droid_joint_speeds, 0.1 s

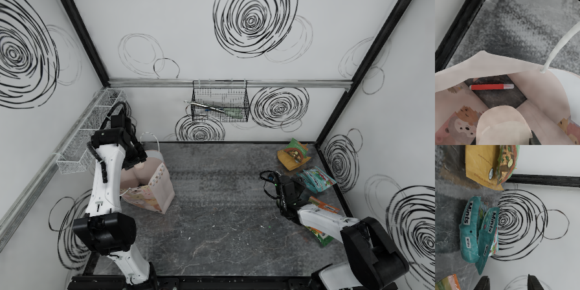R joints 21 88 39 14 56 -60, 379 -304 152, 73 -61 -32, 25 -19 95, 31. L joints 9 104 117 -82 -3 -22, 387 385 280, 35 10 -93, 52 -85 10, 34. Camera -75 64 892, 67 0 -74, 0 -100 1

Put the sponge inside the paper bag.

[0.00, 0.00, 0.00, 0.00, 0.00, 0.00, 0.67, 0.06, 0.04, -0.04, -0.05, 0.08, 0.04, 0.66]
